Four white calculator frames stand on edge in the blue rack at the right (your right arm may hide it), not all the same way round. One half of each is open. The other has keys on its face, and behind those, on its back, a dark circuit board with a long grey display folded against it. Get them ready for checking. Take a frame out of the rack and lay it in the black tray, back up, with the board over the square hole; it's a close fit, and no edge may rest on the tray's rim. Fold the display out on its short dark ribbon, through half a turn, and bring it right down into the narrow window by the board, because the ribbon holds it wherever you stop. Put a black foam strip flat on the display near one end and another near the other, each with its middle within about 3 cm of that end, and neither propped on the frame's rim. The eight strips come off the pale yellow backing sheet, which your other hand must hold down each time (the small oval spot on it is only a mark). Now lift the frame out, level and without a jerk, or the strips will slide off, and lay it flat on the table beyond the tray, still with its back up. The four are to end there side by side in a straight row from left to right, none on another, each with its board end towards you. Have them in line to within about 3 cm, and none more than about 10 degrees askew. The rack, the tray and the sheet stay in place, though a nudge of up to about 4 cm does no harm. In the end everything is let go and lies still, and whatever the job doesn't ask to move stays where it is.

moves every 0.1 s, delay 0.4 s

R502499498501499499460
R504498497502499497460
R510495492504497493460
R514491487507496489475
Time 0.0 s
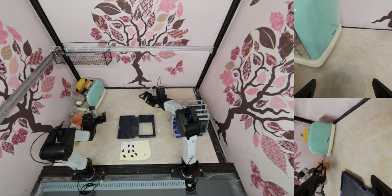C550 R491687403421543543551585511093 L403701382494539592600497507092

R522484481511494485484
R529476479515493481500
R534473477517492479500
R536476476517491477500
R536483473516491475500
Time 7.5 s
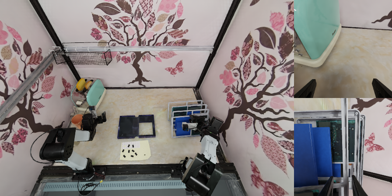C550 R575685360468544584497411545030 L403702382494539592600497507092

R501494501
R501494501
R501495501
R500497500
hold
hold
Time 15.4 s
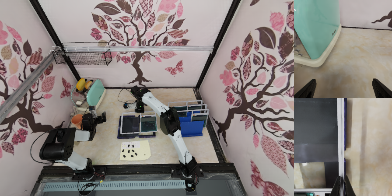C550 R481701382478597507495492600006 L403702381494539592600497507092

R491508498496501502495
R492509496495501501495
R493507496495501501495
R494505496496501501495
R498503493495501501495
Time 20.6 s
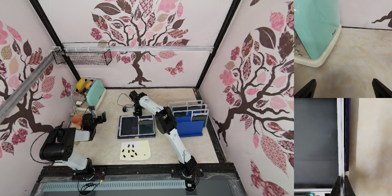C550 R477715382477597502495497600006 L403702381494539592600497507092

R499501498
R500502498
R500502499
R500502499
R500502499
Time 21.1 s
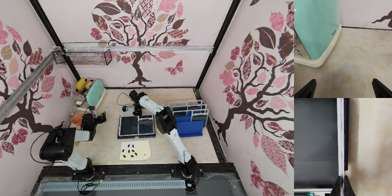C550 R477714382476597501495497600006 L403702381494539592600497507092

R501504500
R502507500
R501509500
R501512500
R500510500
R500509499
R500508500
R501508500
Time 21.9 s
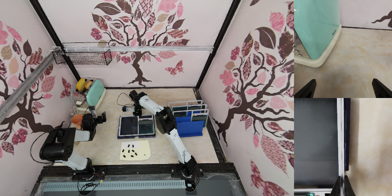C550 R477715381476597501495498600006 L403702381494539592600497507092

R501508499
R500508499
R500506499
R500503501
R501503500
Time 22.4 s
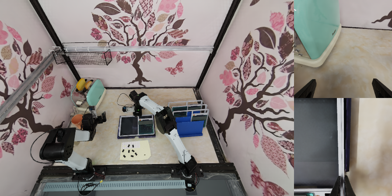C550 R477715381476597501495498600006 L403702381494539592600497507092

R501502500
hold
hold
hold
R500500500500500500523 L500500500500500500460
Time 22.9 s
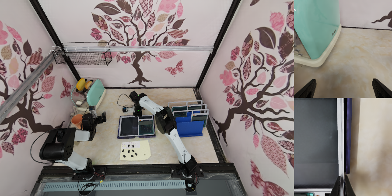C550 R477717381476597501495498600006 L403702381494539592600497507092

R500500500500500500523 L500500500500500500460
R500498501500500500518 L500500500500500500471
R500496501 L500500500500500500491
R499491502 L500500500500500500495
R498486503
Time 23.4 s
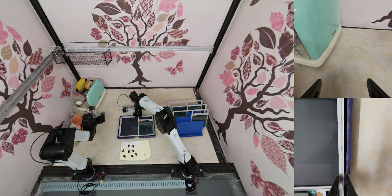C550 R477717381476597501495498600027 L403702381494539592600497507053

R498478503 L503500499500502500500
R500475500 L506500499499503501500
R503479492497504499500 L514500497498507502500
R507486484494508500500 L522500496497511503500
R511494474491515501500 L533499494496518504500
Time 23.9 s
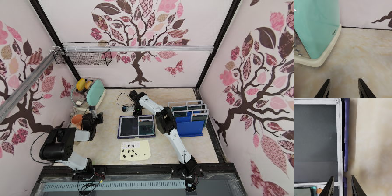C550 R476712383475597503495496600028 L403702381494539592600497507044

R512491469491520504500 L540499492495522505500
R508487470494524507500 L546499491495526506500
R503485475496526509500 L549500490494527507500
R500487477496526510500 L550499491494528507500
R499491477496526510500 L549498491494528507500
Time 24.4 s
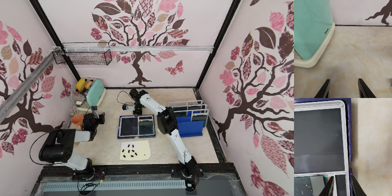C550 R480708375476597496506505600028 L410702380504542591600500495044

R499494476495527510500 L549498490494528507500
R500494475495527510500 L549500488494528507500
R499493476495527510500 L549500486493529507500
R500493476495527510500 L548500486493529506500
R500494475495527510500 L548501485493529506500
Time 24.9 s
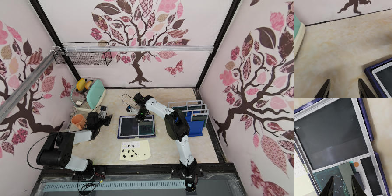C550 R485705361469595497535515592028 L428702378529549582593505464044

R501496474494528509500 L548504484492528507500
R502497473494528509500 L548508482491528507500
R502498474494528509500 L546509482490528507500
R503499473495528509500 L545508481490528507500
R503500474495528509500 L545507481491529507500
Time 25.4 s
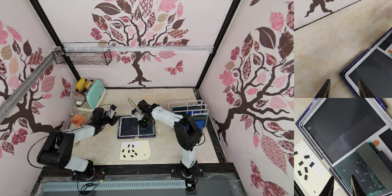C550 R489704347461592499561527575028 L446700375550556566575509435044

R503500474495528509500 L545507479491529507500
R504501475495529509500 L544508478490529507500
R505502476495529508500 L543508477490528507500
R505502477495529508500 L542507477489528507500
R502500490498523506500 L528507478491521505500
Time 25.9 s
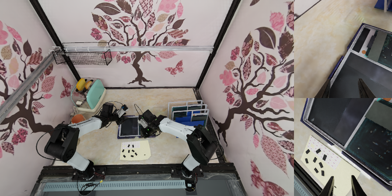C550 R493705331454589503578539550028 L464700373562565543549509414044

R501503494499521505500 L524508479491519504500
R500506498500519504500 L520509478491518504500
R502509495500517503500 L523508481491518504500
R501511501501513503500 L518510483493514502500
R498510508503509502500 L509512484493510501500
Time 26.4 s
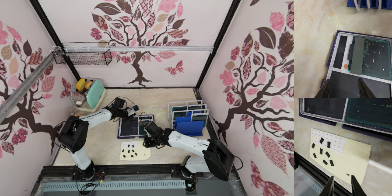C550 R496705319449586508584548523028 L479701369566572520523506403044

R497510511504506502500 L503514486494506501500
R496510511504505501500 L503513488494505500500
R497511509504504500500 L504511490495504500500
R498512509504503500500 L504511490496504499500
R498512508504503500500 L505511490496504499500
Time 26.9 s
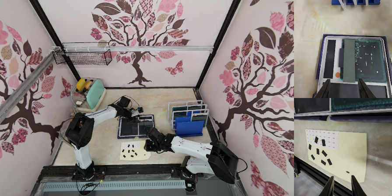C550 R498710315448585510585551511028 L485704367565576509510503401044

R498511508504502500500 L504511491496504499500
R498508508504502500500 L504510490496504499500
R497505509505502500500 L503509490496504499500
R498504508504502499500 L503506490496504499500
R498504508504502499500 L503506490496504499500
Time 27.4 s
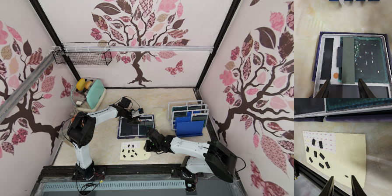C550 R498713315448584511585552509028 L485707367565576508509502400044

R499504507504502499500 L503506490496503499500
R499504507504502499500 L503505490496503499500
R500503506503502499500 L502505491496503499500
R500502505 L501504492497502499500
R500501503 L499504494
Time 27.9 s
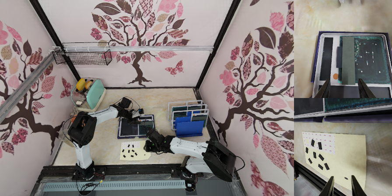C550 R497714316447584512585552510028 L485708367565576507508502400044

L498502496
hold
hold
hold
hold
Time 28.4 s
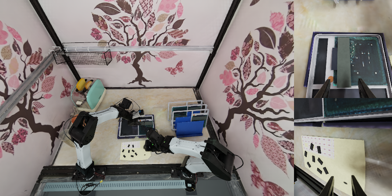C550 R497715318448584516585551510028 L486709364566575503505499400044

L500505501501499500500
L501509502502499500500
L501511503503498500500
L503508506504498499500
L503508507504498499500
L503508508503498499500
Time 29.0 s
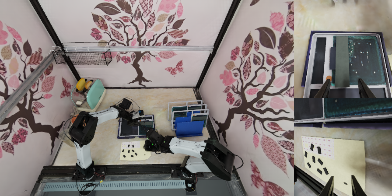C550 R497715318448584516585551510028 L486710363565576502505498400044

L502508507502498500500
L502507507
L502506506
L501505506
L501505505
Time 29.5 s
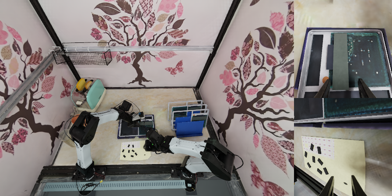C550 R497715318448584516585551510028 L486714363566575503505500400044

L501504505
L501503505
L501502505
L501502505
L501502505
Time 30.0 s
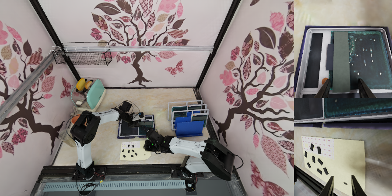C550 R497715318448584516585551510028 L486715363566575503505500400044

L501502504
L500502503
L500501502
hold
hold
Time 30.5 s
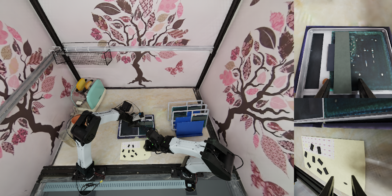C550 R497715318448584516586551510028 L486715364566575504506500400044

hold
hold
hold
L500501500
L500502500
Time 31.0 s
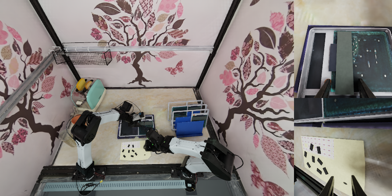C550 R497715318448584516586551510028 L486716365566575505507501400044

L500502500
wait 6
L499502499
L499502499
L499502499
L499502499
L499502499
L499502499
L499502499
L499502499
L499501499
L499502499
L499502499
L499501499
L499501499
L499501499
hold
hold
hold
hold
L499501499500500500481
L499501499500500500481
L499498500492500500490
L498497499484500500500
L499494499477500499500
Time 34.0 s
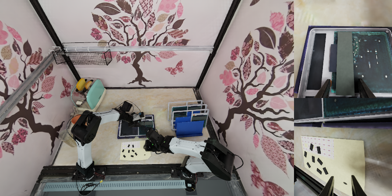C550 R497715318448584516586551510028 L487716365567574505506501400036

L499494497473500499500
L499493497471500499500
L499493497471500499500
L499493497471500499500
L499493497471500499500
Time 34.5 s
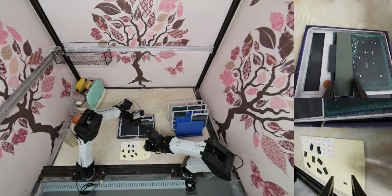C550 R497715318448584516586551510028 L487714365567573489505480402029

L499493499471500499500
L498493500472500499500
L499495499480500500500
L499496498488500500500
L498498497495500501500
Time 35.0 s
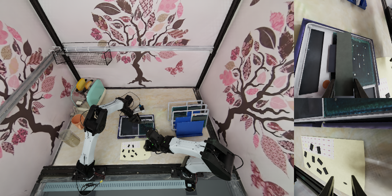C550 R497715318448584516586551510028 L487713366569564466505449414029

L498498499
L498498498
L498498498
L498498498
L498498498
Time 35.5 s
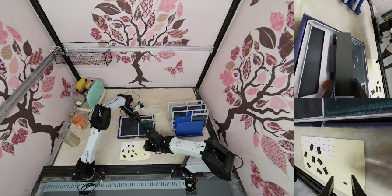C550 R497715318448584516586551510028 L487712367570557457504436423029

L499499499
hold
hold
hold
L499496503506500501525
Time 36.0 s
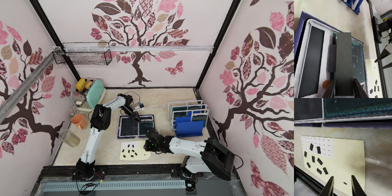C550 R497715318448584516586551510028 L487712366569557455505435424029

L499494505511500501525
L503490507519500500515
L506490513528500500500
L512490516533500500500
L517490520536500499500
